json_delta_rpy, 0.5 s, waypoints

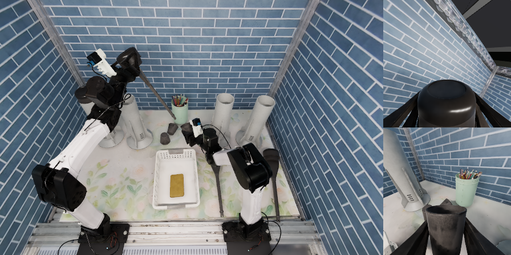R 462 -52 148, 77 62 -16, 62 -79 -7, 56. L 495 173 541, 88 -23 41, -43 -75 50, 86. Camera -128 -57 881, 64 -2 -77, -1 -100 1

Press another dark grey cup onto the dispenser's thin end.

{"right": {"position": {"x": -33.2, "y": 26.1, "z": 57.2}, "rotation": {"roll": -8.1, "pitch": -19.9, "yaw": 10.2}, "grip": 0.16}, "left": {"position": {"x": 0.1, "y": 0.0, "z": -0.1}, "grip": 0.51}}
